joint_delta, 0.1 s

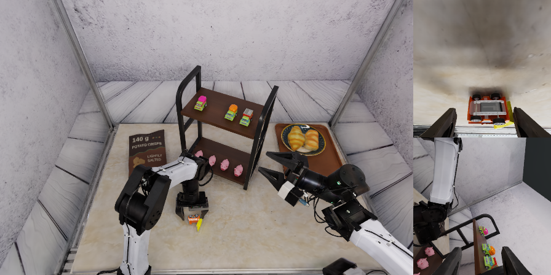R joints 25 51 38 26 -42 -58, 228 -77 377, 39 91 17, 31 -30 90, 46. L joints -30 113 76 -69 11 -33, 236 136 31, -33 -3 -94, 8 -100 0, 64. Camera -147 86 893, 67 0 -74, -1 -100 0

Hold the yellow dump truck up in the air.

R500500500500500500501 L499500481533506496501
